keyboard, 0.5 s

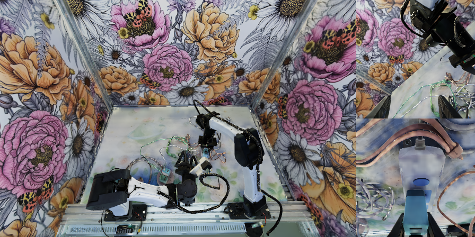R 172 817 434, -2 96 -27, 99 -2 -16, 26. L 53 649 320, 5 0 100, 70 72 -4, 62. Camera 887, 1 76 64, 100 -1 0

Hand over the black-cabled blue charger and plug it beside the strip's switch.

R> a3 r13 j1 z17
